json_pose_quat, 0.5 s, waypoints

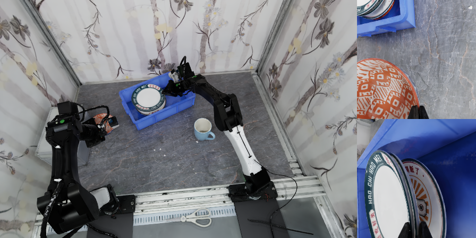R 548 47 89, 23 78 -59, 18 -62 -76, 11. L 255 309 192, 42 -27 -87, -89 -32 -33, 3. Camera -187 17 913, 56 -3 -83, -9 -100 -2
{"right": {"position": [0.548, 0.047, 0.089], "rotation": [0.432, -0.890, -0.031, -0.143], "gripper": 0.011}, "left": {"position": [0.255, 0.309, 0.192], "rotation": [0.018, -0.771, 0.582, -0.258], "gripper": 0.003}}

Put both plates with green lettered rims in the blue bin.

{"right": {"position": [0.547, 0.046, 0.060], "rotation": [0.425, -0.896, -0.031, -0.129], "gripper": 0.022}, "left": {"rotation": [0.018, -0.770, 0.582, -0.259], "gripper": 0.000}}
